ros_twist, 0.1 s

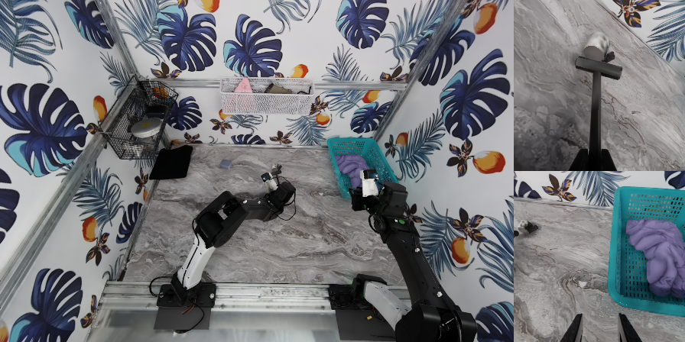R 330 -311 204, 86 12 -50, 15 -99 1, 27. L 437 -43 55, 85 -16 -50, 19 -80 57, 9. Camera -125 63 881, 63 0 -78, 1 -100 1

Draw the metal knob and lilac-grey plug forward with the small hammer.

right_twist: {linear: {x: 0.000, y: 0.000, z: 0.000}, angular: {x: 0.00, y: 0.00, z: 0.00}}
right_gripper: {position: 0.028}
left_twist: {linear: {x: -0.008, y: 0.001, z: -0.011}, angular: {x: 0.00, y: 0.00, z: 0.00}}
left_gripper: {position: 0.000}
